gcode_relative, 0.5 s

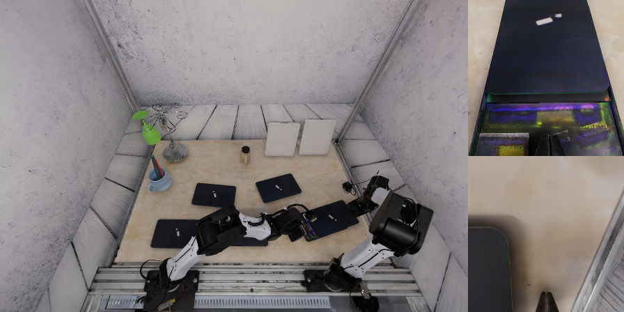R 289 -505 17, 24 -16 -96, 33 -91 24, 0. L 205 -239 19, 24 -76 -61, -95 -30 0, 0. Camera -125 54 891, 65 1 -76, 0 -100 -1

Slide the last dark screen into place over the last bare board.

T1 G91 G1 X-8.0 Y23.5 Z0.3 A-3.3 B-1.2 C0.2 S0.0
T2 G91 G1 X1.0 Y-1.3 Z3.3 A-0.4 B-0.2 C0.0 S0.0
